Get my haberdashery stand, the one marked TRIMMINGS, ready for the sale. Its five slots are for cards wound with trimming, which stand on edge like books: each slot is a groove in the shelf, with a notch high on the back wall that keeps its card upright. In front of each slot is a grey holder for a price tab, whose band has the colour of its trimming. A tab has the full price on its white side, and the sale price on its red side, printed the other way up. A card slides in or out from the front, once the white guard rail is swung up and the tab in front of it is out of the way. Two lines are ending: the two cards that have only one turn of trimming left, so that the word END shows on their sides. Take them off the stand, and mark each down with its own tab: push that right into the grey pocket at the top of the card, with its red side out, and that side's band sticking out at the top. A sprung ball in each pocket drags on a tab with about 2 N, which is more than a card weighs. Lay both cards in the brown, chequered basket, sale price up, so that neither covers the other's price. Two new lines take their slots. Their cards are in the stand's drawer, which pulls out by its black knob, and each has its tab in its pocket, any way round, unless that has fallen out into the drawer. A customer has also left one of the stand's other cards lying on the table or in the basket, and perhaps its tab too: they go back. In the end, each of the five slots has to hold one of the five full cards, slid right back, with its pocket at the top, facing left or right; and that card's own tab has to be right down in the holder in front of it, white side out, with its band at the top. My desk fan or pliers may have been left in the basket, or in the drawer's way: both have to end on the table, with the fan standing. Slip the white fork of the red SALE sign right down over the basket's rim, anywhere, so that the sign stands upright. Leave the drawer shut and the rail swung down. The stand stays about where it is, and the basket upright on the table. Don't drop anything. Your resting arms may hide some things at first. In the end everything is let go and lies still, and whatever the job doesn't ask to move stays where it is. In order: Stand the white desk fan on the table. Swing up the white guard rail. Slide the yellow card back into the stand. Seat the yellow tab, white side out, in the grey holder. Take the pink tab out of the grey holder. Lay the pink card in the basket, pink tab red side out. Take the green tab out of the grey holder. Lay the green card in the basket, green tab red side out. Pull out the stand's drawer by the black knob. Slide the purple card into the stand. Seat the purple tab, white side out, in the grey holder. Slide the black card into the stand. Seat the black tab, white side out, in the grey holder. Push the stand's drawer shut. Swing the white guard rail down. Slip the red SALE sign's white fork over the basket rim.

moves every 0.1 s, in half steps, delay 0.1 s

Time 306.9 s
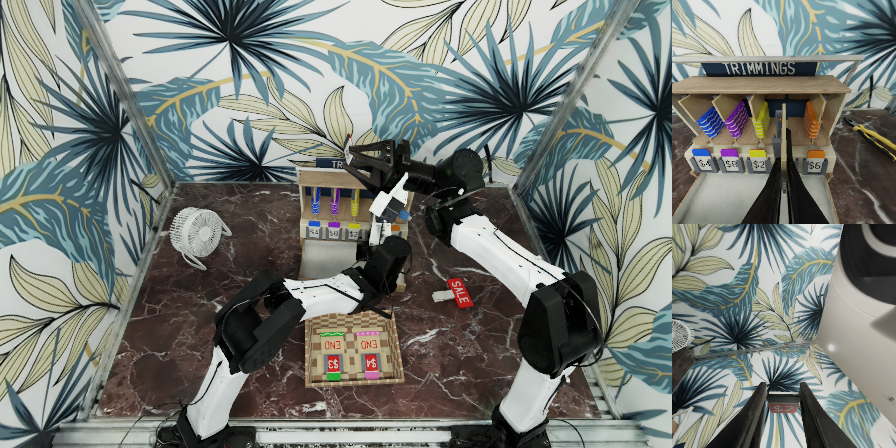C551 R508611377403475508525403499031 L529678393501521598600501499004

hold
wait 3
L502502502
L503502505500502500500
L503504513
